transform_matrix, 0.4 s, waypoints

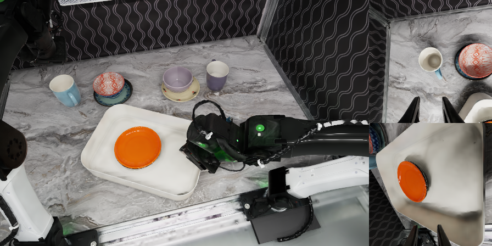R 148 -71 149, 45 46 -77, -54 -54 -64, 24. L 460 253 260, 48 21 -85, 3 -97 -23, 32. Camera -128 1 723, 54 -13 -84, -23 -97 0
right matrix: 0.709 -0.545 0.449 0.148 -0.706 -0.543 0.456 -0.071 -0.005 -0.639 -0.769 0.149; gripper: 0.024
left matrix: 0.878 0.033 0.477 0.460 -0.079 -0.974 0.213 0.253 0.472 -0.225 -0.852 0.260; gripper: 0.032

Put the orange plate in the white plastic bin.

done
